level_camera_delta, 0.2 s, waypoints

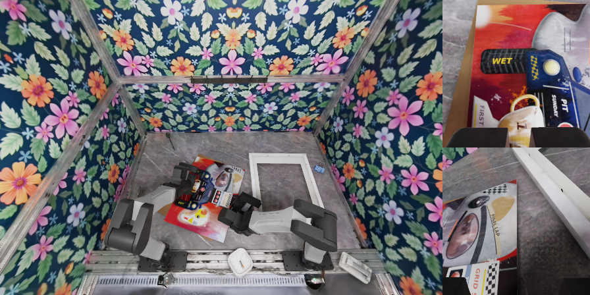R 60 886 339, 7 52 85, 88 38 -30, 26. L -173 885 428, 22 78 59, 94 -1 -34, 0. Camera 903, -1 78 63, 100 1 0

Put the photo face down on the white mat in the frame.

R490500506499500499499 L497505499499499501500
